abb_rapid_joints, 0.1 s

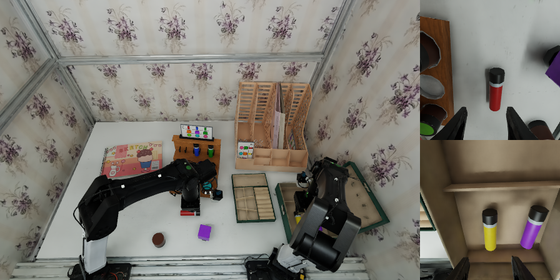R joints -34 86 60 -70 4 -32, 180 -430 89, -10 1 -99, -1 -100 -1, 45. L joints -55 115 92 -65 0 35, 226 -12 74, 4 -2 -100, -100 -1 -4, 45. Camera -127 -76 873, 65 -1 -76, -2 -100 0
T_ROB_R: MoveAbsJ [-33.6,85.5,60.1,-70.3,3.6,-32.0], vmax, fine, tool0;
T_ROB_R: g_MoveTo 44.9;
T_ROB_L: MoveAbsJ [-54.8,115.0,91.8,-64.7,-0.4,35.0], vmax, fine, tool0;
T_ROB_L: g_MoveTo 45.2;

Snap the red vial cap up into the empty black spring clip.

T_ROB_R: g_MoveTo 45.8;
T_ROB_L: MoveAbsJ [-55.4,115.8,90.6,-65.6,0.4,34.9], vmax, fine, tool0;
T_ROB_L: g_MoveTo 45.1;
